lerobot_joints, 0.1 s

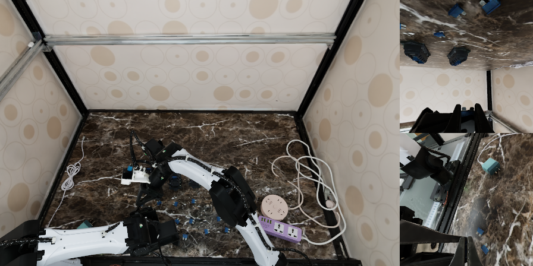R joints 48 129 110 -60 -54 -41, 219 134 144, -52 63 -58, 84 26 -47, 4. L joints -73 85 49 -55 -55 89, 199 127 132, 78 25 -58, -31 95 -1, 16. Camera -100 -74 929, 62 -1 -79, -2 -100 -1
{"right_j1.pos": 47.9, "right_j2.pos": 128.7, "right_j3.pos": 109.9, "right_j4.pos": -59.6, "right_j5.pos": -53.7, "right_j6.pos": -40.8, "right_grip.pos": 4, "left_j1.pos": -72.6, "left_j2.pos": 84.8, "left_j3.pos": 49.3, "left_j4.pos": -55.2, "left_j5.pos": -54.6, "left_j6.pos": 88.9, "left_grip.pos": 17}

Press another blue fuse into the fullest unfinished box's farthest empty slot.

{"right_j1.pos": 47.9, "right_j2.pos": 128.6, "right_j3.pos": 109.9, "right_j4.pos": -59.6, "right_j5.pos": -53.7, "right_j6.pos": -40.9, "right_grip.pos": 0, "left_j1.pos": -72.2, "left_j2.pos": 84.7, "left_j3.pos": 49.4, "left_j4.pos": -55.1, "left_j5.pos": -54.9, "left_j6.pos": 88.8, "left_grip.pos": 9}
